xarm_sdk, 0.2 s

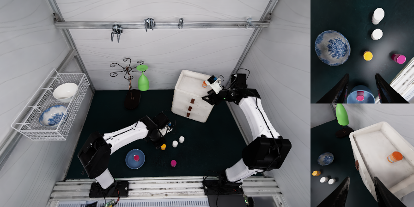R 421 -248 293, 60 50 -63, 68 -73 8, 52. L 230 39 110, 16 -20 -97, -83 -56 -2, 57. Camera -130 65 879, 64 -1 -76, -2 -100 0
right.set_servo_cartesian([421.2, -248.5, 293.0, 173.0, -50.8, 48.7])
right.set_gripper_position(496)
left.set_servo_cartesian([230.4, 38.9, 110.1, -178.8, -15.0, -56.6])
left.set_gripper_position(541)

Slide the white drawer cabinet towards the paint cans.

right.set_servo_cartesian([430.8, -264.2, 290.4, 180.6, -49.9, 62.9])
right.set_gripper_position(495)
left.set_servo_cartesian([233.0, 16.0, 113.1, -180.0, -1.5, -64.6])
left.set_gripper_position(552)
